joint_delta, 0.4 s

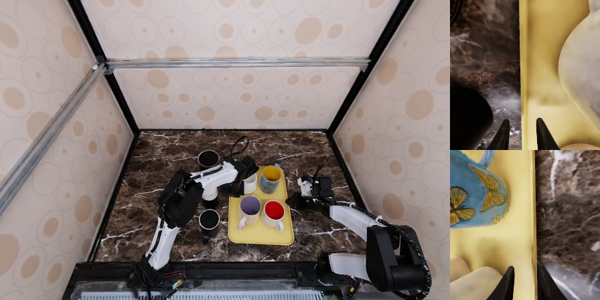R joints 2 74 28 -15 -22 18, 271 -232 40, 44 39 -81, -6 -88 -46, 27. L joints -45 123 94 -59 -8 -41, 312 32 37, 13 8 -99, -5 -100 -8, 27. Camera -126 63 880, 64 -1 -77, -1 -100 1

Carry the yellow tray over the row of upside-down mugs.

R510536464569509501499 L501510466540500500499
